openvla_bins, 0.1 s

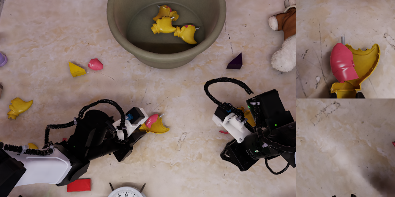R 197 138 789, -40 32 86, 76 -41 51, 16. L -24 88 855, 70 -18 69, 54 76 -35, 22. Camera 850, -4 -39 -92

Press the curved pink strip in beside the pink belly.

134 124 129 137 121 109 44 129 129 128 128 130 130 45
